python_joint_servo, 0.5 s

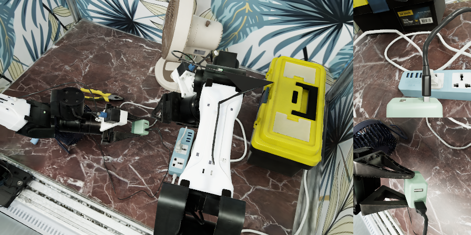R joints 10 85 79 -73 -44 -17, 263 -137 235, 0 71 -70, 52 -60 -61, 53. L joints -53 88 34 34 7 24, 246 -53 151, 46 -82 -33, -87 -36 -32, 40. Camera -47 -305 750, 51 23 -83, 41 -91 0
right.servo_j([0.177, 1.486, 1.385, -1.279, -0.772, -0.298])
right.gripper.move(0.053)
left.servo_j([-0.919, 1.531, 0.598, 0.601, 0.120, 0.413])
left.gripper.move(0.040)

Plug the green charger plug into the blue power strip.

right.servo_j([0.176, 1.495, 1.389, -1.309, -0.815, -0.316])
right.gripper.move(0.054)
left.servo_j([-0.925, 1.512, 0.619, 0.668, 0.150, 0.428])
left.gripper.move(0.000)
